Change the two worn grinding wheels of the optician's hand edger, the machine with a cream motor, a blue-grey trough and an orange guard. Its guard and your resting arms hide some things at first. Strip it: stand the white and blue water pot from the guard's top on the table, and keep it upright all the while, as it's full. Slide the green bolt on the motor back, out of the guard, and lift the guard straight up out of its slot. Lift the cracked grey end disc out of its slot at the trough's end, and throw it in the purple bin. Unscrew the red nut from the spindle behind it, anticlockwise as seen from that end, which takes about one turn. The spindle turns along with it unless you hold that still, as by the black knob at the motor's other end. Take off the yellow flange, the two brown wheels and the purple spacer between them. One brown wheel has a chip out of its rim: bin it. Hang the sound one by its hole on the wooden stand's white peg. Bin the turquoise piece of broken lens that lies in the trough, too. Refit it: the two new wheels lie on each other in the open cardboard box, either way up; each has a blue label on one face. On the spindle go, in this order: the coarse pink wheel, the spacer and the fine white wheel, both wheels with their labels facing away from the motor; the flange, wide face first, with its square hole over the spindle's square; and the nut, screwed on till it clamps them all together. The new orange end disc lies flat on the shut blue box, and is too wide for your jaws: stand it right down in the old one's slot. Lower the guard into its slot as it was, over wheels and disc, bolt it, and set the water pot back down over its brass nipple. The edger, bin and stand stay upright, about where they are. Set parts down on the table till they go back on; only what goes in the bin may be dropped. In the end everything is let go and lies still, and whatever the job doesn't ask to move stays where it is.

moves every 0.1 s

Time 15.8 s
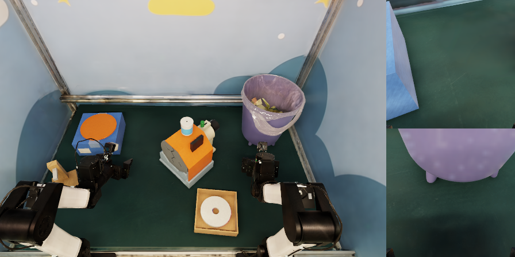C550 R575701382521553582598489482093 L428697382526539588595503470093

R487486491501494500500
R474471483501489501500
R461459478502484502500
R453455479502481502500
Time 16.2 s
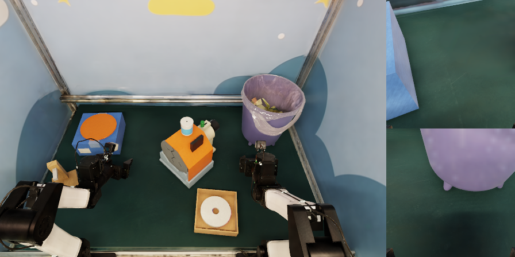C550 R568690378512548587599491491093 L428697382526539588595503470093

R449466481498481502500
R448473485495481502500
R449467491495481502495
R451460492496482503495
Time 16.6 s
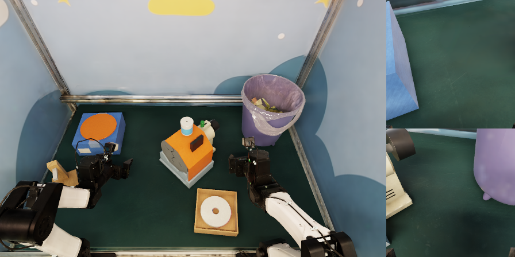C550 R552679374493549587599493511090 L428697382526539588595503470093

R455454492497483503500
R457452489497484503500
R460451488496484503500
R461451487495485503500
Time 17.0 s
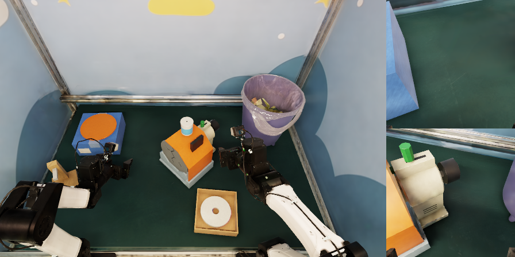C550 R539665374479549585596496526089 L428697382526539588595503470093

R458455490495485502500
R453460493494484501500
R452477499492486499495
R456488502492488498495
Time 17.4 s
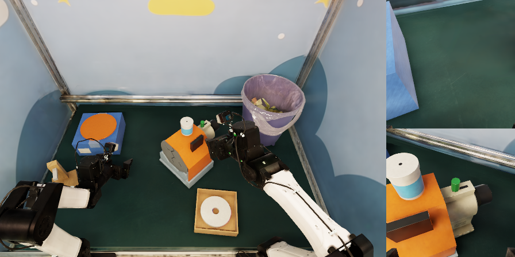C550 R525649373464549579591498542086 L428697382526539588595503470093

R463494503493491498500
R475496501495494499500
R479494503497496500500
R481494503498496501500
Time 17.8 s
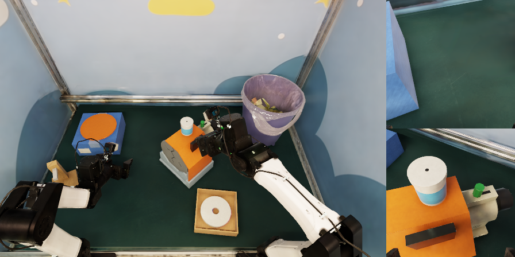C550 R515649375460556573587499549084 L428697382526539588595503470093

R479493505499496501500
R481493505499497501500
R483492504499497501500
R486492503
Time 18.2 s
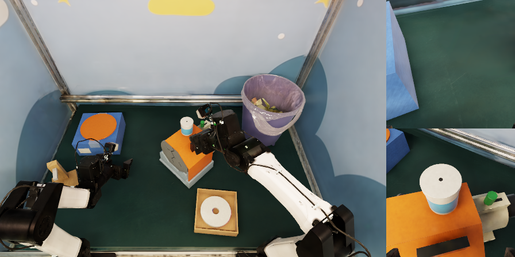C550 R510649376458557570585499552084 L428697382526539588595503470093

R487493503
R487494502500498502500
R487493503
R489492503500498502500
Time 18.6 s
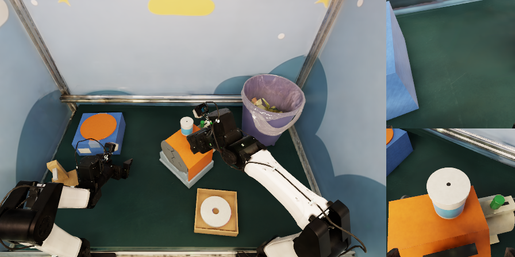C550 R507649377457558569584499554084 L428697382526539588595503470093

R491491503
R494492501
R495494500
R495494500
R495494500
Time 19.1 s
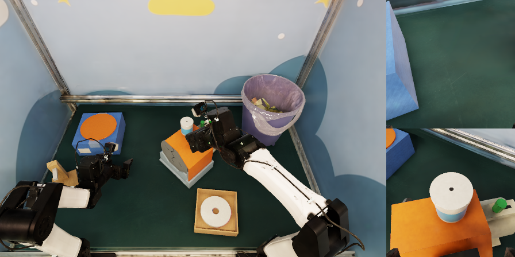C550 R506648377456557569584500554084 L428697382526539588595503470093

R496494501
R497496500
hold
hold
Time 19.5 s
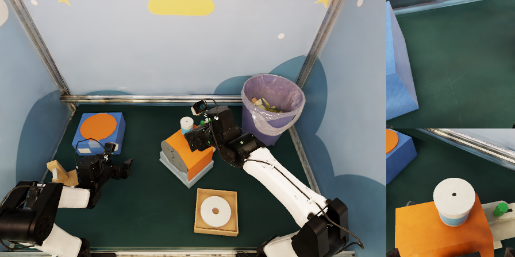C550 R506647377455557569584500555084 L428697382526539588595503470093

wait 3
R494507510
R489514520
R485520529500501500500
R483519532
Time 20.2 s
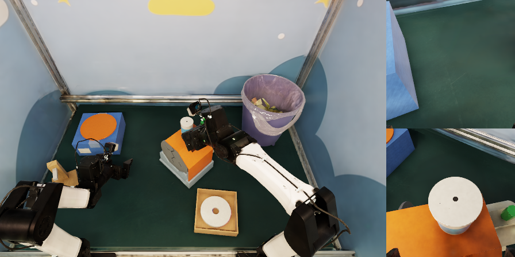C550 R502655382456561566584501555084 L428697382526539588595503470093

R484512532503501501500
R485505531505501502500
R488500525506501503500
R491499520506501503500
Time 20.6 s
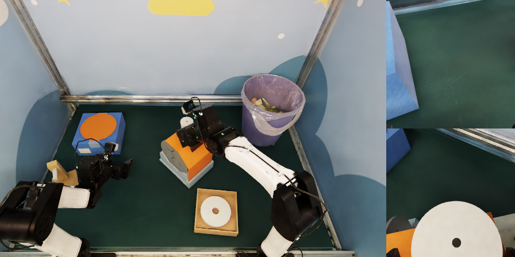C550 R498660389456561566584501555084 L428697382526539588595503470093

R495496514505501502500
R498494510504501502500
R499492508504501502500
R500493506504501501500
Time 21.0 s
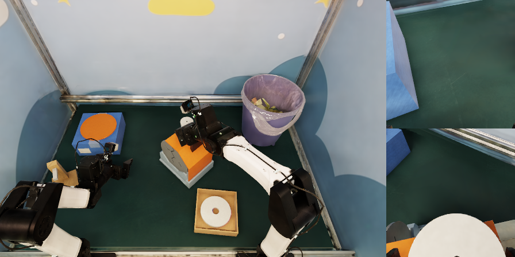C550 R497660391456560567584501555084 L428697382526539588595503470093

R500493506503501501500
R501494506503501501500
R501495505503501501500
R501498504
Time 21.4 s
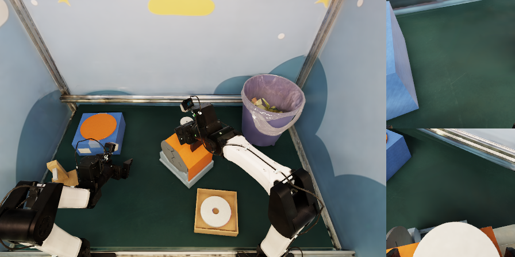C550 R496659392455557568584501555084 L428697382526539588595503470093

R501500502501501500460 L510489496499502501492
R502502501500500499460 L520479492498505501492
R502503500499500499460 L529468490497507502495
R502504499499500499460 L521471495499505502500
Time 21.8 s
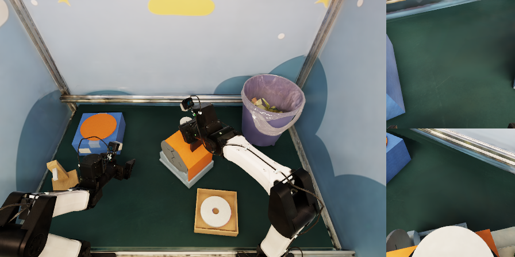C550 R496658393455556569584501554048 L434693380531541586594504465086

R500504499499500499460 L521476493497504502492
R500503499499500499460 L522483488493504503492
R501504499 L530477485493506503500
R501503499 L532467486495506502492
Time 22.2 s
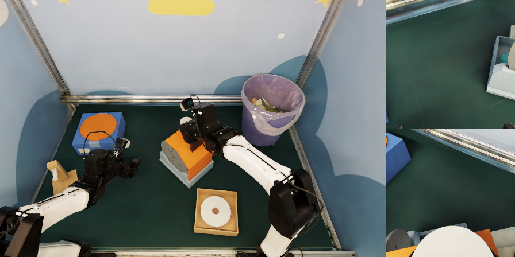C550 R496658393455556569584501554047 L444684376537544582590505457077

R501503499 L530469486495505502492
R501504499 L528473484493505502500
R501491499 L530467482492506502493
R501478499 L533457481491507502493
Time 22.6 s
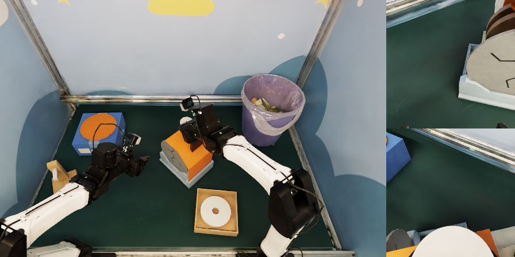C550 R496658393455557569584500554047 L456674372543548576585505448067

R506467504499501500490 L533447482491508502489
R511457510501502501490 L530444483490508503492
R521459517502504501490 L525455486489507505489
R529467522502506501490 L523468488487506506492
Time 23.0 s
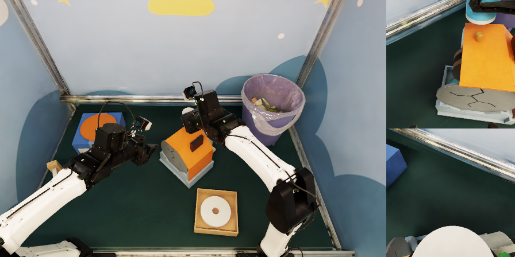C550 R498649396457557570585500552047 L466654370550550571580504440055

R532477523500506500490 L522481489485505507495
R536486516500505500490 L526490492485505508492
R538489508501504501490 L532493494487505508492
R539490502501504501490 L534496496488504508500
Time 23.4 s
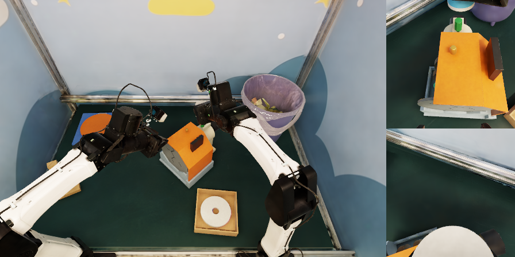C550 R512647404466560572590500543047 L479647370552562559574502433044

R539493493502503501490 L534504498489503508494
R538492485504502502490 L534507500490502507494
R537490481506502503490 L534510501491501506500
R534488483509502504490 L535512501492501506495
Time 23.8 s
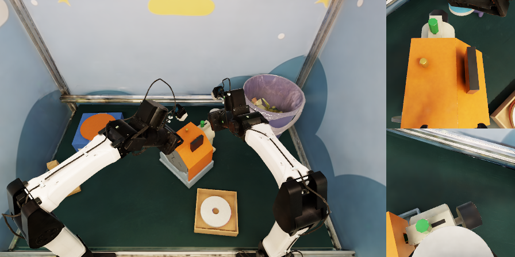C550 R525654401471565570593501538047 L491649371550569551571501430038

R531490487511502504490 L535513502493500505495
R528494488511501503490 L534512502494500505500
R526498490511501503490 L520507501496499503500
R524500492511501503490 L507502500498498502500
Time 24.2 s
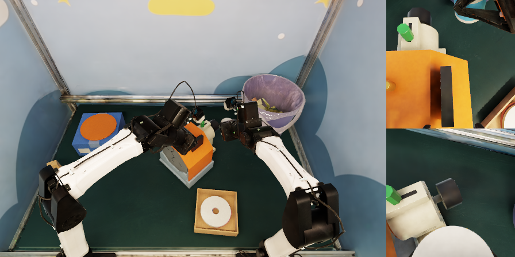C550 R537663395475566571595501532047 L503655372548575545569500427034

R523501493511502503490 L497497499
R520503495512502503490 L497494499
R518504497512502503490 L498493500
R517505499512501503490 L498493500
